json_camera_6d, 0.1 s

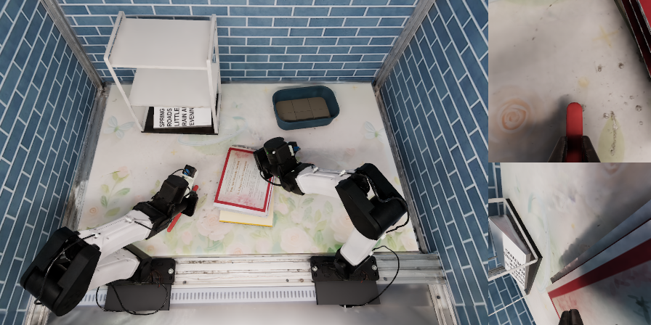R 44 -26 1017, -43 -29 85, 32 83 45, 0. L -176 104 986, 24 -18 95, 92 36 -17, 12. Camera 963, 2 -46 -89
{"right": {"position": [0.044, -0.026, 1.017], "rotation": [0.843, -0.467, 0.266, 0.322, 0.835, 0.447], "gripper": 0.000}, "left": {"position": [-0.176, 0.104, 0.986], "rotation": [0.315, -0.915, -0.250, 0.917, 0.362, -0.169], "gripper": 0.012}}

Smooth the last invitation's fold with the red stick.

{"right": {"position": [0.037, -0.051, 0.999], "rotation": [0.843, -0.465, 0.271, 0.273, 0.802, 0.531], "gripper": 0.000}, "left": {"position": [-0.174, 0.086, 0.982], "rotation": [0.296, -0.899, -0.321, 0.916, 0.363, -0.170], "gripper": 0.000}}
